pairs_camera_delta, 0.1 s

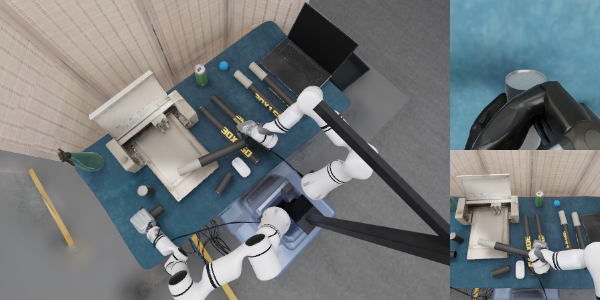R 94 -38 1186, -25 77 58, -36 -63 69, 47, tips -27 92 121, -37 132 138, -36 83 85, -46 84 66, -63 80 59. L -365 329 1146, 1 19 98, -67 -73 15, 47, tips 7 91 121, 21 130 144, 23 80 81, 36 84 68, 53 80 60. Camera 1258, 0 -20 -98

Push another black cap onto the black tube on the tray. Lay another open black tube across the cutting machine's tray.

R: position x=-22 y=+13 z=+0 rotation rx=-3.0 ry=-0.2 rz=-4.3 grip=-23 thumb thumb_x=+0 thumb_y=+0 thumb_z=+0 | L: position x=+3 y=-4 z=+7 rotation rx=+3.3 ry=+4.1 rz=-0.3 grip=-24 thumb thumb_x=+0 thumb_y=+0 thumb_z=+0 index index_x=+0 index_y=+0 index_z=+0
